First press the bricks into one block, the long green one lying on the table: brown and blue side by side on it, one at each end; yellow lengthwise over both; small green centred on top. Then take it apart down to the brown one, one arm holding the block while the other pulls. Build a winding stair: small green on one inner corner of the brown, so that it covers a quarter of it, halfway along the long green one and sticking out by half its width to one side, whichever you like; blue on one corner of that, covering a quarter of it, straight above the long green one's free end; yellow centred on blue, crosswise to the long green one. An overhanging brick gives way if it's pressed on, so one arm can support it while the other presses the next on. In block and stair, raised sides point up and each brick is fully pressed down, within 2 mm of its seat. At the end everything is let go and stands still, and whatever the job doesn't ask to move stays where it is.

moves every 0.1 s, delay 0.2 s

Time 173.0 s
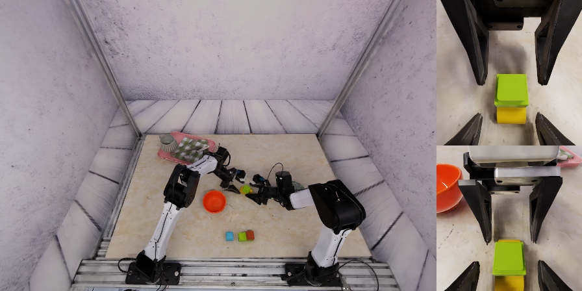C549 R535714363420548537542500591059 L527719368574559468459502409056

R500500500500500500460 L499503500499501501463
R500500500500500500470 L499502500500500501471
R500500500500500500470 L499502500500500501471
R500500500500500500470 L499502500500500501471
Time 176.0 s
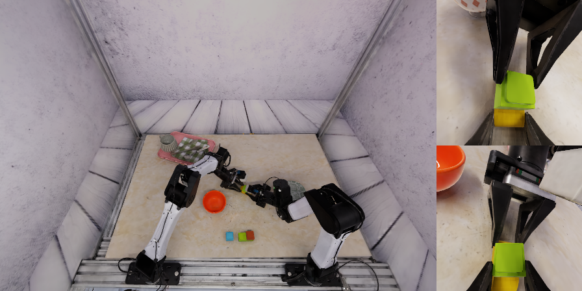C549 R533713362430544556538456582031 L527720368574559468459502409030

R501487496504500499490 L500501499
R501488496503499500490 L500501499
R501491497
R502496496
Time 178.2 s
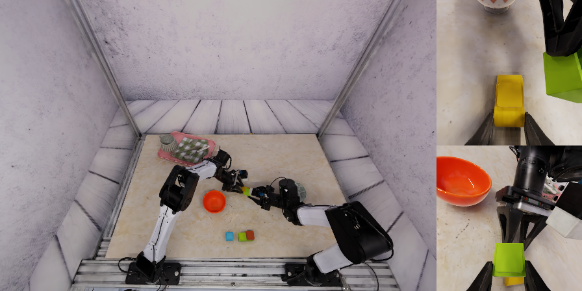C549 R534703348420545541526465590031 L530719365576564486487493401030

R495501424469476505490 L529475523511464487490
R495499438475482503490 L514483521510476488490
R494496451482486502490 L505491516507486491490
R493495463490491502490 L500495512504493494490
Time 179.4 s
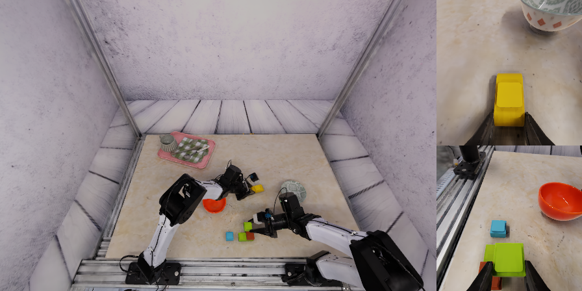C549 R530704315411546499496495600031 L541720366578558521525501403030

R499508497496500499490 L496500503
R499507497496501499490 L496500503
R499507496496501499490 L497500503
R500507497496501499490 L498500502
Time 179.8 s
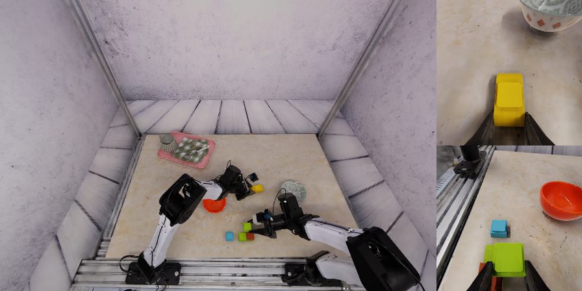C549 R530705315411545499496495600031 L541720366579558521525501403030

R500507498496501499490
R500506499496501499490
R500506499496501498490
R500505499496501498490
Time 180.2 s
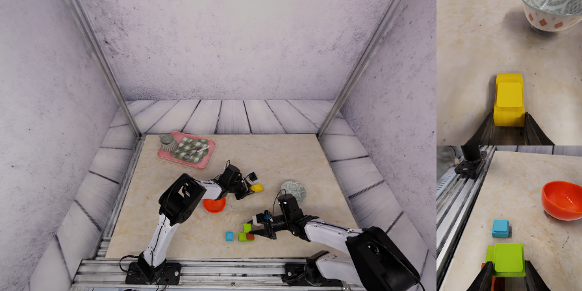C549 R530706314411545498496496600031 L541720367579558521525501403030

R500505499496500498490
R500505499497500499490
R500503500
hold
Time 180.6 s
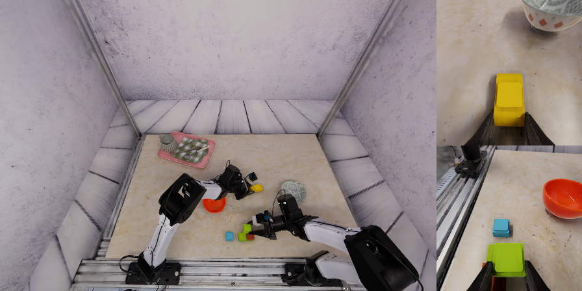C549 R530707314411546497496499600031 L541720367579558521525501403030

hold
hold
L500499501500499500530
L500500501500499500530
L500499501500500500525
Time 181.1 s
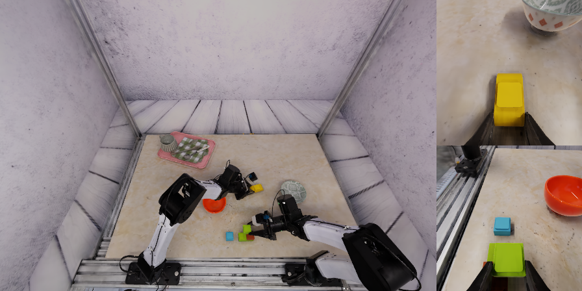C549 R530707314411546497496499600031 L540720367579558521525501403034

L504493501
L504493501
L504493501
L504493501
L504493501
L503493501
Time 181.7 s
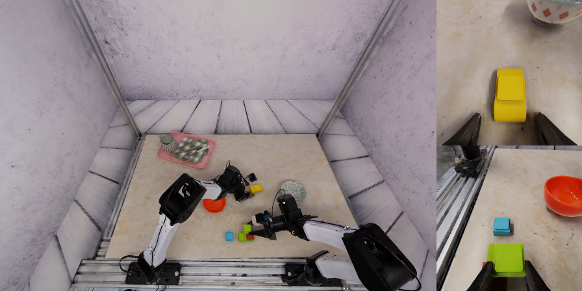C549 R530707314411546497496499600031 L539722366577560521526500403059

L503493501
L503493501
L503493501
L503494501
L503494501
L503494501
L503494501
L503494501
L503494501
L503494501
L503494501
L503495501
L503495502
L502496501
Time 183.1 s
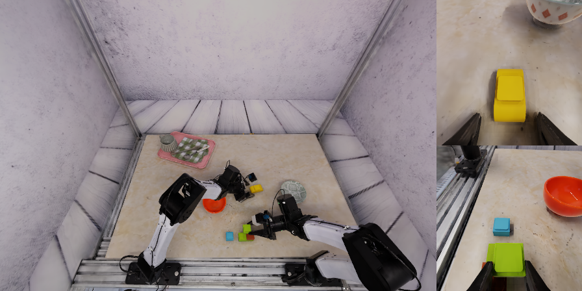C549 R530707314411546497496499600031 L539722366578560521526500403059

L501497501
hold
hold
hold
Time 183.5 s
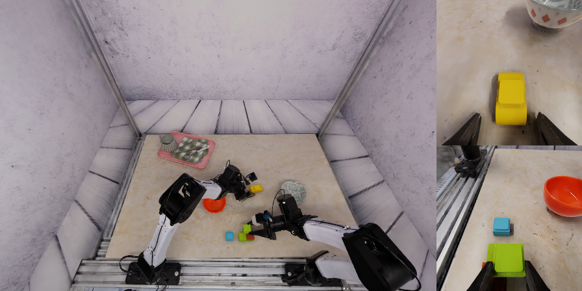C549 R530707314411546497496499600031 L540721367578559521526501403059

L497495498499500501500
L494491497498501501500
L491479494498502501500
L489466493498503501500
L485446489500505499500
L481436483501507498500
L470443465502508497500
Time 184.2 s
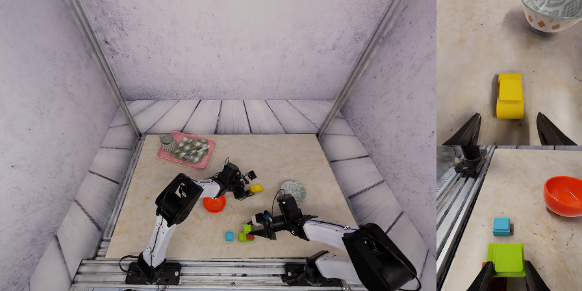C549 R530707314411546497496499600031 L538713366579559519524499403059

L460457446502509497500
L453480429499510498500
L452490425498511498500
L454496425498510498500
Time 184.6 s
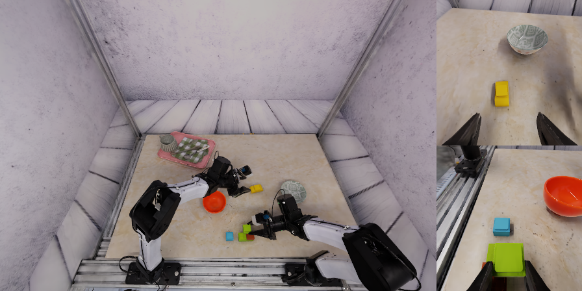C549 R530707314411546497496499600031 L527694354583553516518502402059

L455498425499509498500
L461503424499508498500
L464509424498508499500
L471512429499507499500
